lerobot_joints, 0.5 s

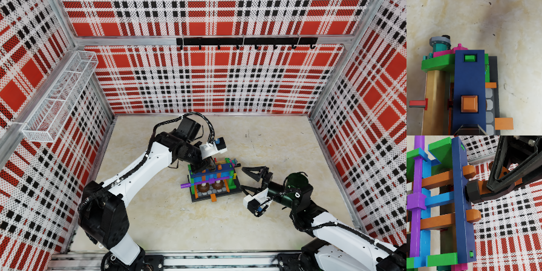R joints 26 57 16 30 -32 -78, 244 -88 191, 52 84 -17, 34 -2 94, 78. L joints -31 93 81 -48 29 39, 300 28 207, 13 -64 -75, -98 -20 0, 14. Camera -121 64 886, 64 -1 -77, -1 -100 0
{"right_j1.pos": 25.8, "right_j2.pos": 57.4, "right_j3.pos": 15.9, "right_j4.pos": 30.0, "right_j5.pos": -32.1, "right_j6.pos": -78.1, "right_grip.pos": 87, "left_j1.pos": -30.5, "left_j2.pos": 93.2, "left_j3.pos": 81.1, "left_j4.pos": -47.6, "left_j5.pos": 29.1, "left_j6.pos": 38.9, "left_grip.pos": 15}

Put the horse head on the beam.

{"right_j1.pos": 25.8, "right_j2.pos": 57.4, "right_j3.pos": 15.9, "right_j4.pos": 29.9, "right_j5.pos": -32.1, "right_j6.pos": -78.1, "right_grip.pos": 87, "left_j1.pos": -30.4, "left_j2.pos": 93.2, "left_j3.pos": 79.2, "left_j4.pos": -46.0, "left_j5.pos": 29.0, "left_j6.pos": 38.5, "left_grip.pos": 0}
